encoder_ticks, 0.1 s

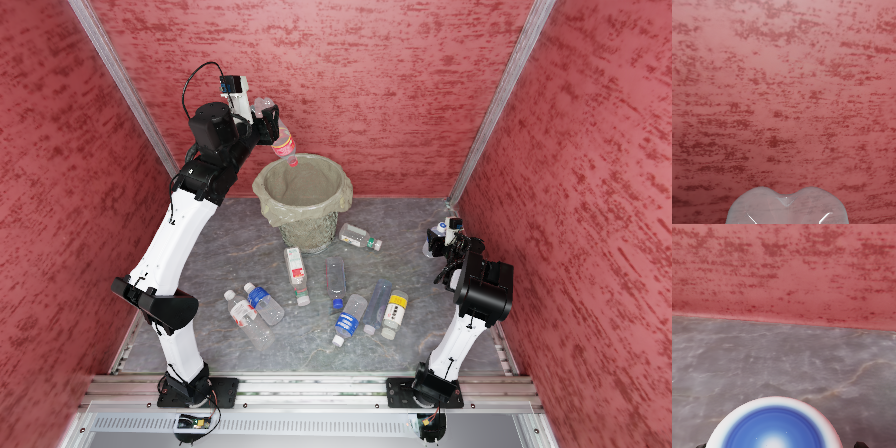R joints -25 114 47 56 -34 -5, 476 -423 115, 97 17 -18, 17 -99 -1, 55. L joints -24 109 136 -24 -11 -8, 497 109 547, 97 -24 5, -24 -96 14, 58. Camera -126 -60 885, 64 -1 -77, 0 -100 1
1764,3345,2577,2684,1656,1993,55,1772,3286,3596,1773,1924,1962,58

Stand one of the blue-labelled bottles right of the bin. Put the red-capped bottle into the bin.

1765,3364,2577,2703,1656,1992,45,1768,3357,3590,1724,1915,1962,46
